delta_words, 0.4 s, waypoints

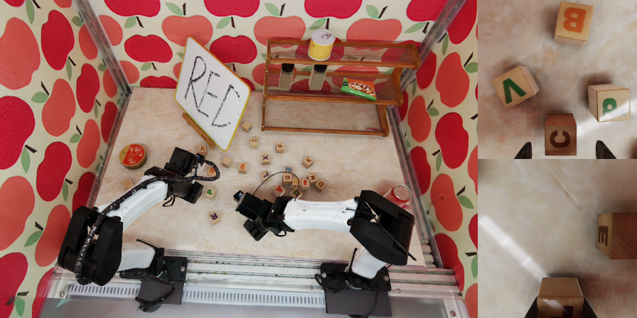R 43 927 296, -21 95 23, 73 0 69, 30. L -168 898 403, 15 94 30, 89 1 -46, 48. Camera 955, -1 86 51, 100 1 0

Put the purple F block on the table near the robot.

R left 3 up 3 away 1 tipaway 1 tipleft 1 close 13 L right 2 down 5 away 4 tipaway 1 tipright 1 close 1
